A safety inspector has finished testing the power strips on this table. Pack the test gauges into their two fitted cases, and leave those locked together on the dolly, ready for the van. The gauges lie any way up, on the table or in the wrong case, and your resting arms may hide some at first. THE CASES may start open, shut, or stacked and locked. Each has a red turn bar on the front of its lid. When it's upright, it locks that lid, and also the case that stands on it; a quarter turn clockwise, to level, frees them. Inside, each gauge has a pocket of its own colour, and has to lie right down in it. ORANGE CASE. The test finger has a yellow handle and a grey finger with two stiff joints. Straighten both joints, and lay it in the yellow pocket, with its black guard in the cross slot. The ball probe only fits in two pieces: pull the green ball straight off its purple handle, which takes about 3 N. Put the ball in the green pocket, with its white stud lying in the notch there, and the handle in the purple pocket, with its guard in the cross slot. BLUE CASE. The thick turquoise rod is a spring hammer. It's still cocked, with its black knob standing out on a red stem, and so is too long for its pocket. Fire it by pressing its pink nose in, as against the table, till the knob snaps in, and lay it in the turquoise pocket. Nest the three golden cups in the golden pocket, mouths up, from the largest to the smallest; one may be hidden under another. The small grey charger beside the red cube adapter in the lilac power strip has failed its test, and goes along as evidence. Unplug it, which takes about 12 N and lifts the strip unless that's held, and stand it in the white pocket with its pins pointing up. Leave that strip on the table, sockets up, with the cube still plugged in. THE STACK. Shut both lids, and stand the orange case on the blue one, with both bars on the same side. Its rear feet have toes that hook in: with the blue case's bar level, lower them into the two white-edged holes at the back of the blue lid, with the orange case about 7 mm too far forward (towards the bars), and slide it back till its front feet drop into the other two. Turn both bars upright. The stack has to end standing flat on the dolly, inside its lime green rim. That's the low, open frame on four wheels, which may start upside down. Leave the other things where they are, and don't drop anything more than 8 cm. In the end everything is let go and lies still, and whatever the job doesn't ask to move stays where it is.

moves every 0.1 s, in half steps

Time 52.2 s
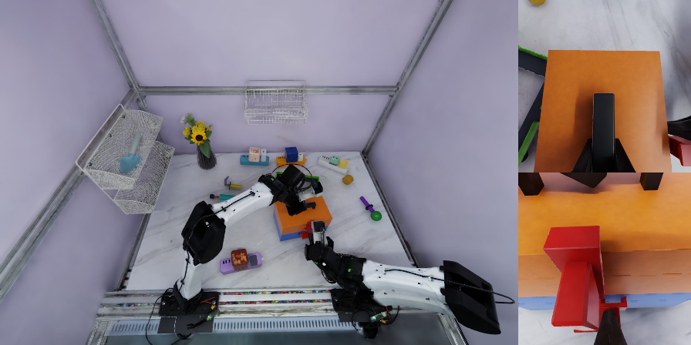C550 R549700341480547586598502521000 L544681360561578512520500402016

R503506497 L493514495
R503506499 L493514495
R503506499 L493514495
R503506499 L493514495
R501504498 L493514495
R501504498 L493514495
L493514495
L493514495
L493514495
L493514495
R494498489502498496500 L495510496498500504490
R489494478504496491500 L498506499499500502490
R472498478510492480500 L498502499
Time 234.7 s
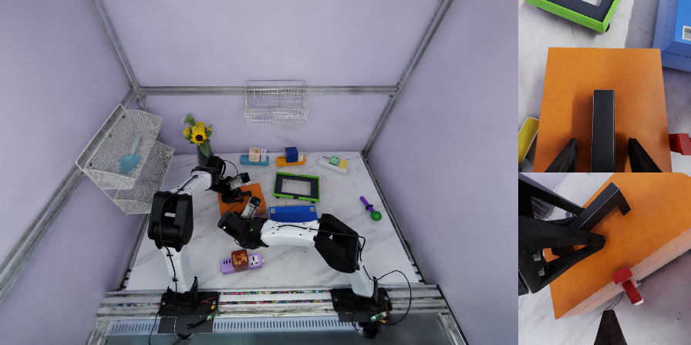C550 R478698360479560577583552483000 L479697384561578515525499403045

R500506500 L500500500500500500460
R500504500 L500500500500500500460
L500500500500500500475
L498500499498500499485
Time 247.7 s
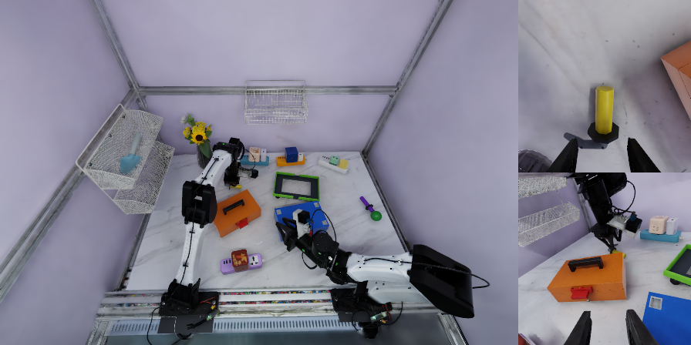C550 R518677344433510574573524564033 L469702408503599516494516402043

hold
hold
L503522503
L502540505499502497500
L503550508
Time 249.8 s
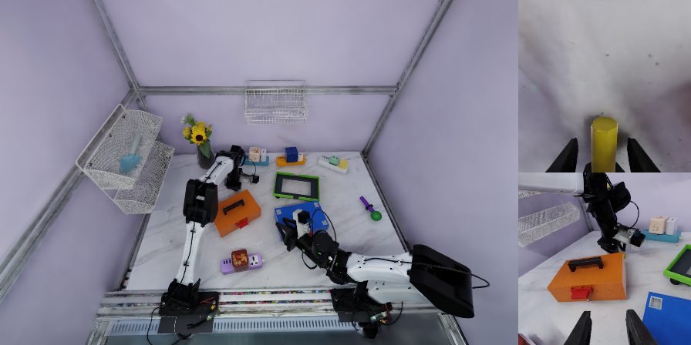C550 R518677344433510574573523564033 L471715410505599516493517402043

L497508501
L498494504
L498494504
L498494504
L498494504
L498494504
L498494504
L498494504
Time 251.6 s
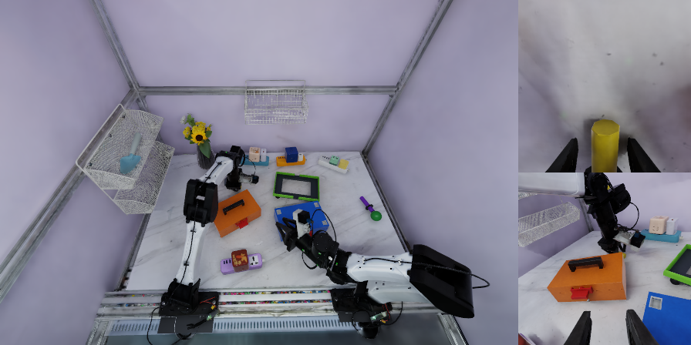C550 R518677344433510574573523564033 L470716410506598516494517402044

L501500498500500500464
L501500498500500500464
L500500500500500500481
L501500498500500500488
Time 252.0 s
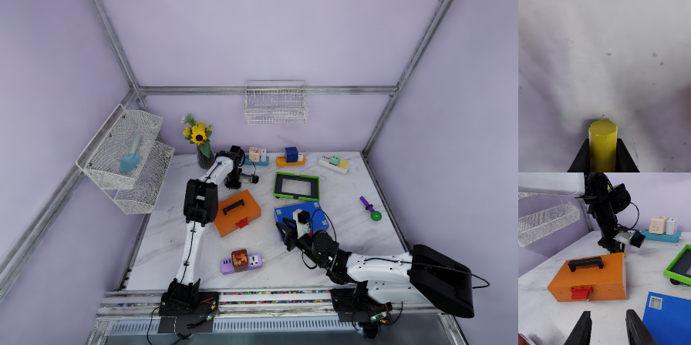C550 R518677344433510574573523564033 L470716410506598516494517402020

L501500498499500502488
L501500498500500500488
R497498503505496498500 L501466498
R491494507512492496500 L499430497
R487492510519488495500 L500398496
R485484511523486496500 L500386489
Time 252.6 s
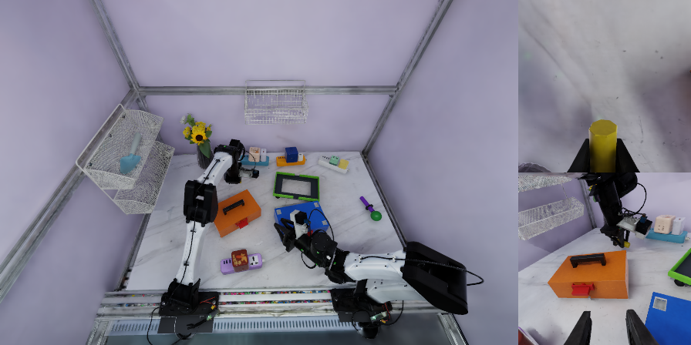C550 R516679344430511571571519568033 L471704413507598521494521402020

R485474511527486498500 L501394461492496499490
R483468510529484499500 L501410440486494497490
R483466510530484499500 L506426412480490492490
R483466510531484498500 L512410397482484486490
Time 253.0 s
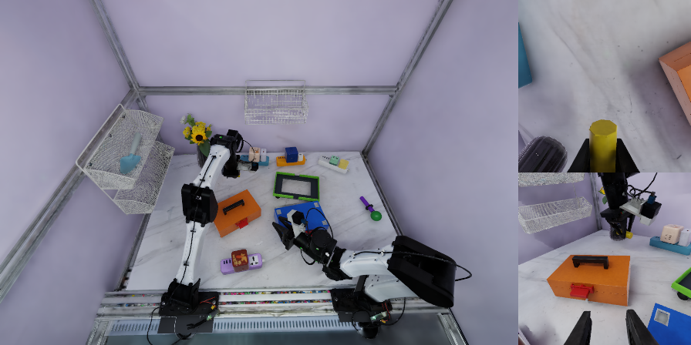C550 R514679346426507566567510574033 L470691408507598518497518402020

R480462511532484500500 L519380389489480478490
R480460511532484500500 L526362388495478474490
R479458513532484500500 L533374392495476470490
R478452512534484501500 L533398397491474468490
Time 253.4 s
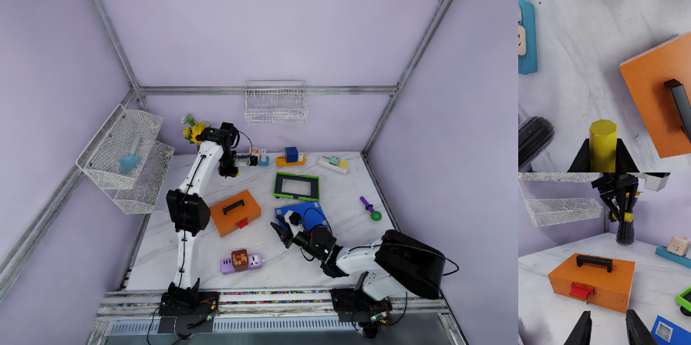C550 R512679347421504561561499579033 L472670394516597520509519402020

R477450514534484501500 L534426406485470464490
R477454514534484501500 L535440415480466459490
R477458514532484500500 L536448426478462452490
R478460512532484500500 L539454436478458448490
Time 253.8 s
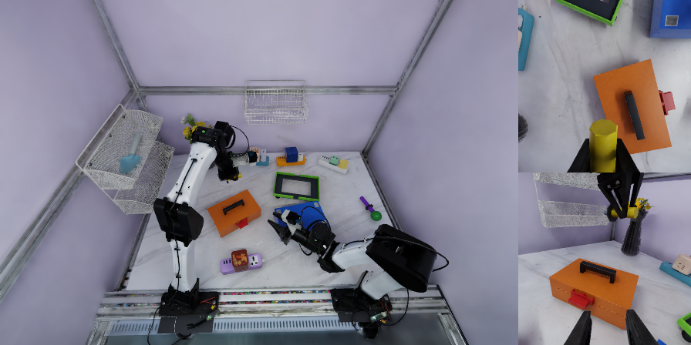C550 R509676348416500554554488583033 L476661382530594516527508404020

R479460513532484500500 L541464448476454443490
R480462511532484500500 L540468465478450437490
R481464514531484498500 L540474477475450434490
R480466511531484498500 L541474484472452430490
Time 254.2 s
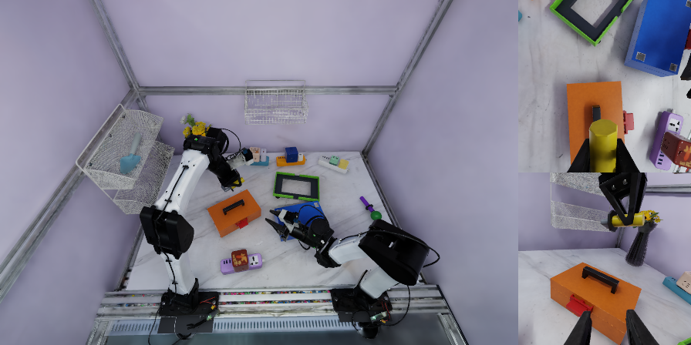C550 R506674350412496547547478586033 L480660374549586513548485414020

R481466514531484498500 L545472490470456430490
R480472511531484498500 L545470490468460429490
R482474512531484498500 L546468488464464429490
R482472512531484498500 L545464486463468431490
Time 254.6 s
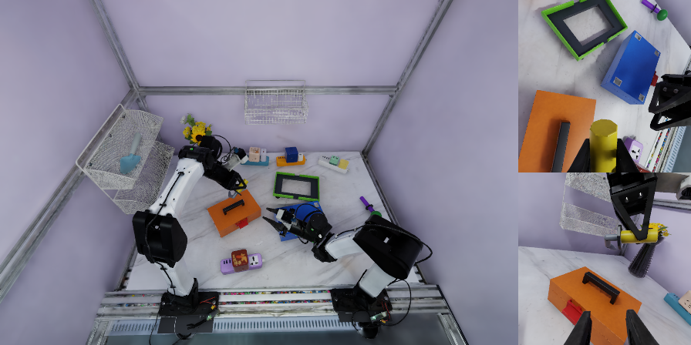C550 R503673351408494539539467586033 L484660372570571511557455431020

R484472513531484498500 L543462485461472432490
R483470515531484498500 L541460484458476433490
R482474512529484497500 L537460483455482434490
R482478512528486494500 L537460483455486436490
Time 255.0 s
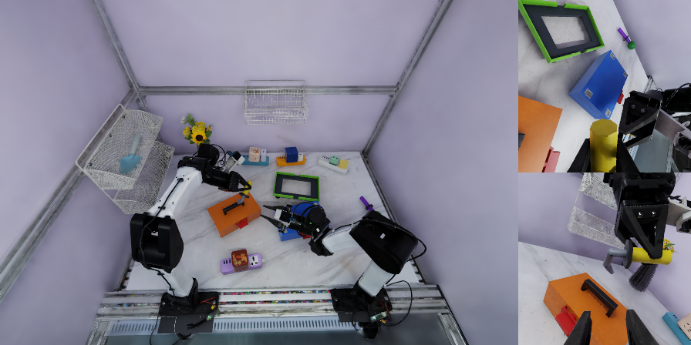C550 R500670352405491530530455584033 L489660370585552508549426454020

R484482513528486494500 L534460479454492438490
R483488515526486493500 L532458479453496440490
R490496515517490494500 L523458486469500453490
R494498510510494496500 L515458491485502468490
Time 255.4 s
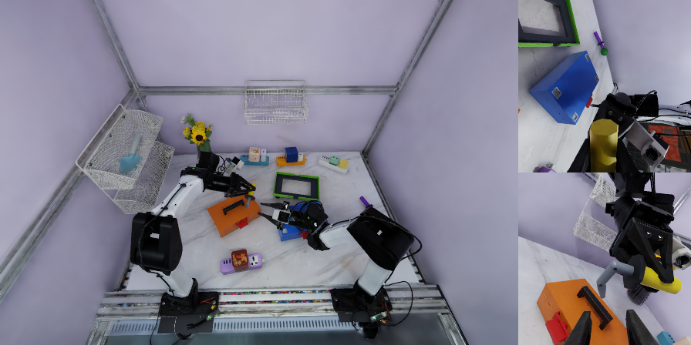C550 R498668352403490522524446580033 L493660368594533503533409476020

R498498510506498496500 L507460494498502480490
R499498513 L503466493502502486490
R500496515 L502474490503504488490
R500494515 L500480489502504490490
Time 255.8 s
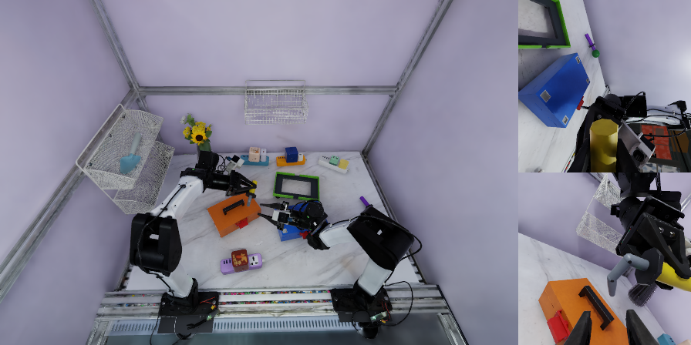C550 R498668353403491521522444580033 L494657368596528503528407477020

R501494513 L499484491503502493490
R500498506 L498492495
L499496497
hold
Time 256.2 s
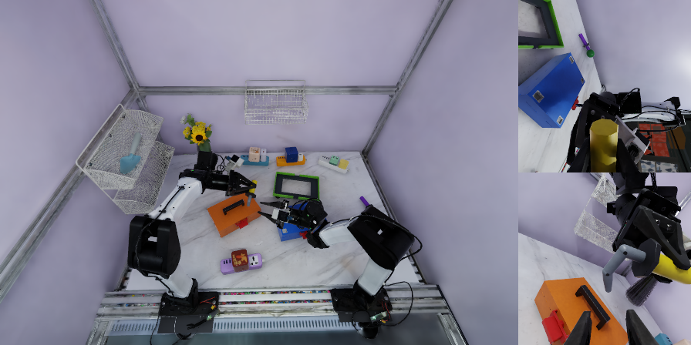C550 R498668354403491521522443579033 L494655367597525502525406475020

hold
hold
hold
R480498507501498509500
R463496511500496515500
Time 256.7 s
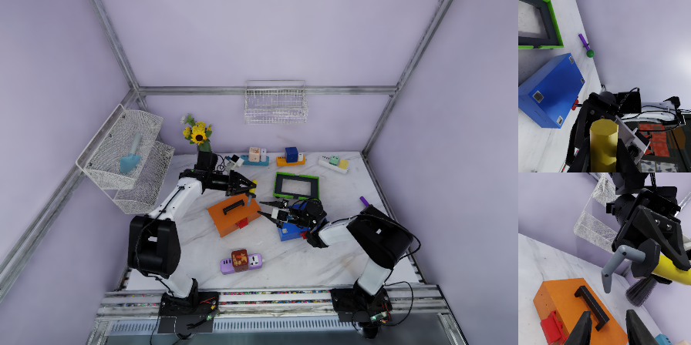C550 R497668355403491521523443579033 L494655367597525502525406475020

R454496512501496520500
R464490503501496520500
R472476499501498518500
R480472502503500514500
